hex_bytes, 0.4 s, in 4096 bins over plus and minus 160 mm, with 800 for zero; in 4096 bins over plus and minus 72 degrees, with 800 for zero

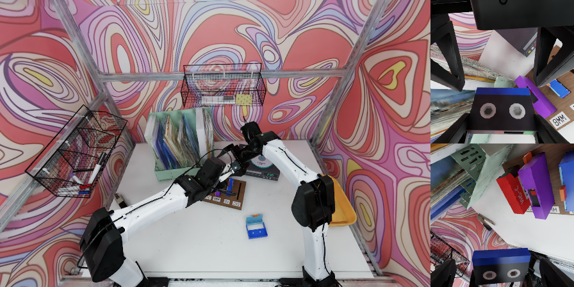R 21 640 496, -73 68 4, 51 58 -63, 86. L -13 637 458, 22 61 76, 46 62 -63, 65. Camera 843, -2 71 70, 100 3 0

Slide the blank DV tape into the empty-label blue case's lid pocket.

8F091A4D48378CC84109F86FCBA753634765AEDB8F
